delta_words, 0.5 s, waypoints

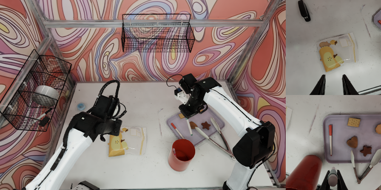R 212 700 447, -5 99 12, 86 -2 50, 13. L -131 656 365, 12 88 47, 97 0 -26, 30. Camera 890, -1 77 64, 100 1 0

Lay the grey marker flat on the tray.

R left 5 down 114 away 33 tipnear 7 tipright 3 close 3 L tipaway 0 close 1
